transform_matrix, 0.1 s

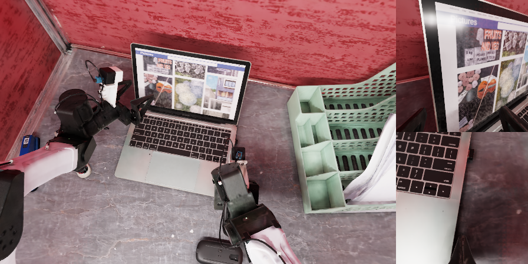R 421 -49 25, 52 11 -85, 20 -98 0, 0. L 595 253 95, 85 -48 -21, -44 -88 20, 90. Camera 242 -4 761, 38 10 -92, 23 -97 -1
right matrix: 0.829 0.204 0.520 0.421 0.175 -0.979 0.106 -0.049 0.531 0.003 -0.847 0.025; gripper: 0.000
left matrix: 0.280 -0.443 0.852 0.595 0.072 -0.875 -0.478 0.253 0.957 0.196 -0.213 0.095; gripper: 0.090

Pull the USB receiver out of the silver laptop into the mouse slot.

right matrix: 0.815 0.179 0.551 0.424 0.150 -0.984 0.098 -0.051 0.559 0.002 -0.829 0.020
left matrix: 0.296 -0.415 0.861 0.608 0.088 -0.885 -0.457 0.244 0.951 0.211 -0.226 0.090
